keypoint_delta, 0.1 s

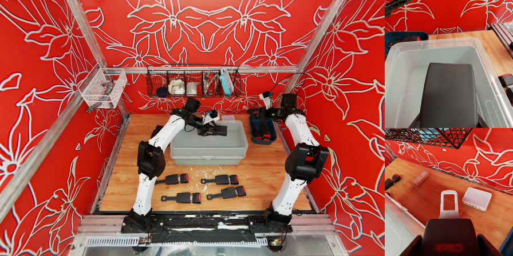R 353 627 653, -62 49 61, 78 28 56, 53. L 121 639 524, 88 46 -9, -11 2 -99, 48. Camera 887, 0 76 65, 100 0 0

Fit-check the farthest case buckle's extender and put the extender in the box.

R516535519601538565548509500 L498502503507498547497499460
